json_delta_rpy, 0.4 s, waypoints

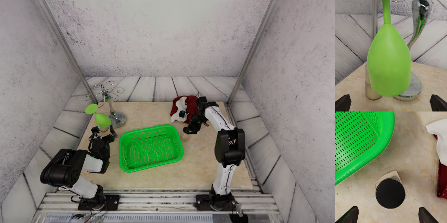R 392 -194 135, 13 38 -91, 93 -37 -3, 76. L 365 346 152, 95 32 -3, 32 -94 13, 95. Camera -139 -59 888, 67 1 -75, 0 -100 -1

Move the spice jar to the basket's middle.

{"right": {"position": {"x": 9.8, "y": 9.1, "z": -36.5}, "rotation": {"roll": 0.3, "pitch": -1.1, "yaw": -1.0}, "grip": 0.79}, "left": {"grip": 1.00}}
